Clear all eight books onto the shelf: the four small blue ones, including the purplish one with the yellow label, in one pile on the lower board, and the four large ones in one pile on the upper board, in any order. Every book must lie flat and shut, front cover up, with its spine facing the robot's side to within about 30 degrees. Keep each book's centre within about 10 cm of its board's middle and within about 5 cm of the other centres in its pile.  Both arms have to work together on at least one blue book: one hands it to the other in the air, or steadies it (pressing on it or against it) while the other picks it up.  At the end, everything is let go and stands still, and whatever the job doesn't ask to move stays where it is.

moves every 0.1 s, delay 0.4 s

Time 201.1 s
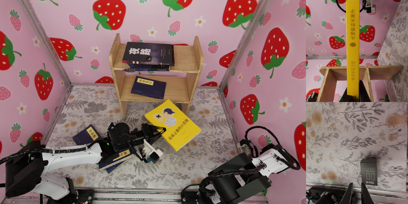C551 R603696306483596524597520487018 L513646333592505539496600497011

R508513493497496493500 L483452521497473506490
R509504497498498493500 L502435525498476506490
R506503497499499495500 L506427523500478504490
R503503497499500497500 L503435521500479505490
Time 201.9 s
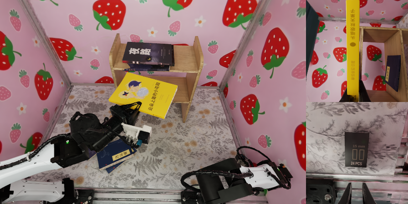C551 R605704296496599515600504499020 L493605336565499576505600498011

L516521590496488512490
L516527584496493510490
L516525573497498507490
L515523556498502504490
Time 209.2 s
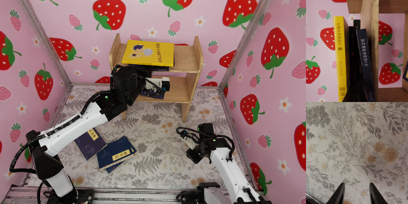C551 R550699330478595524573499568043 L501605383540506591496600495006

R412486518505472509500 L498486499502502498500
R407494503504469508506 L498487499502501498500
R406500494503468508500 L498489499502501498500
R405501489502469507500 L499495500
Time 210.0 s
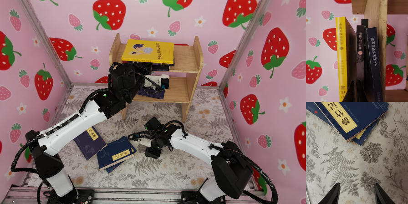C551 R492699331461592503517504599057 L501602383542505591498600496006

R426496489498479499500
R436508477497478496500
R442516470496478495500
R456524466496480494500
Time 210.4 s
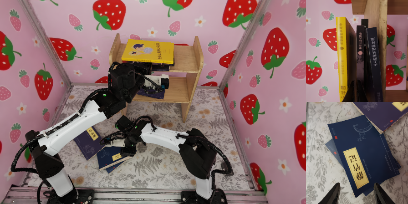C551 R458695332456590496490499600057 L501602384542505591498600496006

R467528466496483494500
R483534474496488495500
R493537482496492496500
R501536491496495497500
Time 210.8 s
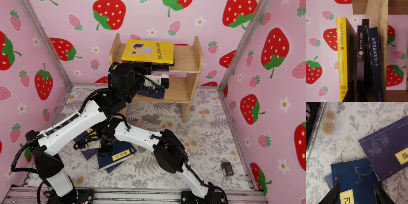C551 R436696327457590489471498596057 L501602384542504591498600496006

R501535496497497498500
R500534499497499499500
R499533499
R498529500
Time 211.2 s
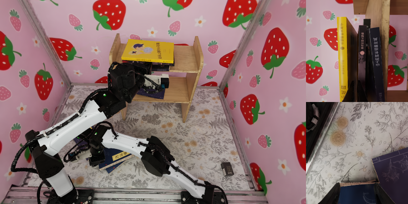C551 R429704319463591483459501591057 L501602384542504591499600497006

R498525500
R498521500
R499519499
R500517499
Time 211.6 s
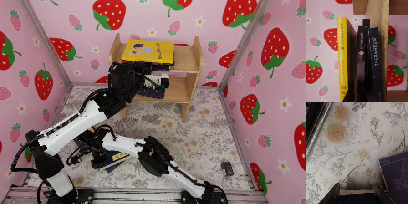C551 R429713319465592482457502590057 L501602384542504591498600496006

R501517499
R502515499
R502514498
R502513499
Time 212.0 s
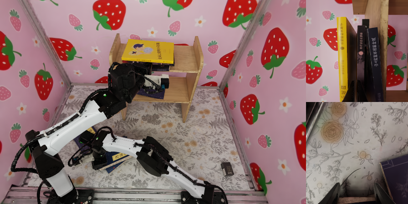C551 R429715319464592482457501590057 L501602384542504591498600496006

R502513498
R502513498
R502511499
R502508500
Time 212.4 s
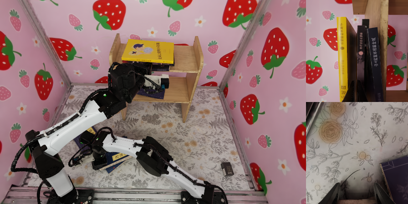C551 R428716319464591482457501590057 L501602384542504591498600496006

R503507499
R503507499
R504507499
R504507499
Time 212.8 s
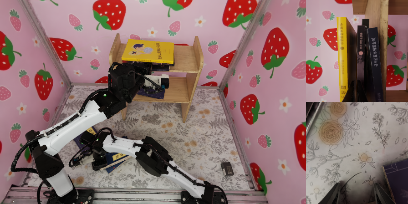C551 R428717318463591480457502590057 L501602384542504591498600496006

R504507499
R505506499
R504506499
R504506499
R504506499
R504506499
R509503502 L500501499
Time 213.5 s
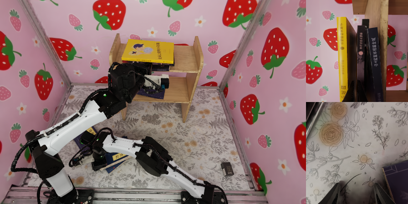C551 R427717318462590480457502590057 L501602384542504591498600496006

R515499505 L499503499
R522500505500498498500 L499505499
R530500504501496497500 L499504499
R538500502501493495500 L499501499502500498495
R541500502502491494500 L499501499502500498495
R546500502502489494500 L501504500
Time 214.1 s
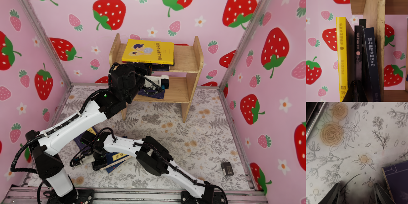C551 R428717318460589478455502590057 L501604384542505591497600495006

R551500503503487494500 L502506501
R558500505503485493500 L502505501
R562500507503483493500 L501504501
R564500509504481493500 L501503501
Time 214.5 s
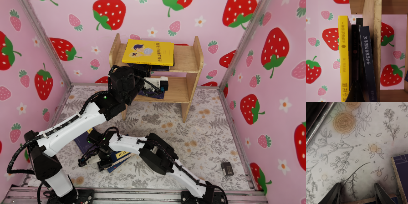C551 R434717317460588474449502586057 L500605383542504591498600497000

R566499511504480493500 L501503501
R566499513505479493500 L501504501
R566499515506478494500 L501504501
R566499518506477494500 L501504501
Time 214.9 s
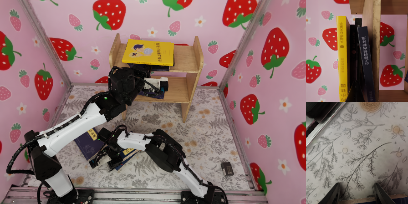C551 R449717317464587467435502576058 L500605383542503591499600497000

R565499521507477494500 L501502500
R555499521507479494500 L501502500
R548499519508482494500
R500500500500500500500 L500500500
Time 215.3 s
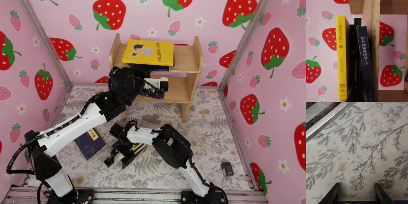C551 R462717320469587461424502564058 L500606383542503591499600497000

R500500500500500500500
R494500501501503500500
R496500504503502500500
R497500504503501499500
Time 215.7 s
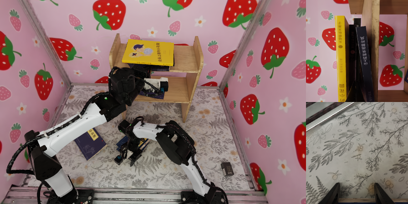C551 R471717322471585455417501556058 L500606383542503591499600497000

R498500504503501499500
R498500504504501499500
R498496504504501499526 L499500494
R498492504504501499526 L499500488
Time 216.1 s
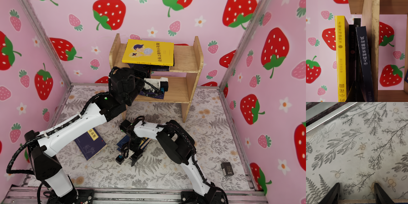C551 R471717322470583454417502556058 L500606383542503591499600497000

R498484505504501499514 L498500477
R498475505504501499500 L498499468
R497466506504502499500 L500498460
R496457507504504500500 L499498459
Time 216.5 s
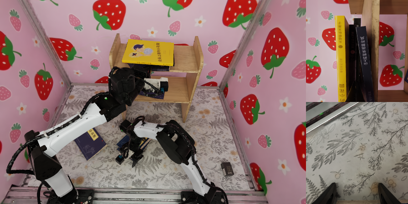C551 R471717321470583453417502556076 L500606383542503591498600497000

R491455515504513501500 L495499466
R488455523504522501500 L492499473
R485457534505533501500 L493500485
R480458542507541502500 L497503492
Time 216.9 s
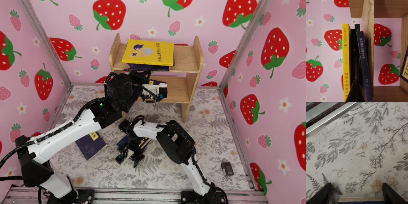C551 R472716322473585454418505557084 L499605374543504590498600497000

R478460550509546503500 L500506497
R478463552509549502500 L503508498
R478465552509549502500 L503508497
R477464553509550502500 L504507497
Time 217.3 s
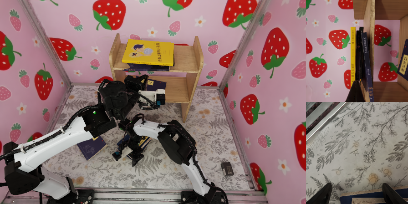C551 R471713326470587460435512575084 L496603366543502590500600498000

R479464554509551502500 L503506498
R479463556510551502500 L502503499
R478462556510551502500 L501503500
R476462557511551503500 L501502500
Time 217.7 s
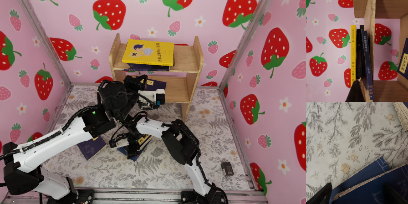C551 R468713338463590479475512596084 L497604365542503591499600498000

R478467554510549503500 L501502500
R480472548508547502500
R484478539507538503500
R487482531507531503500
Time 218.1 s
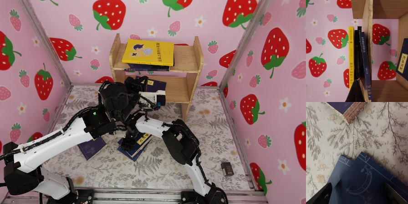C551 R466710352465594502523507597084 L497604365542503591499600497000

R492480521507520504500
R491475516507512505500
R489469513507506506500
R488468512507503507500
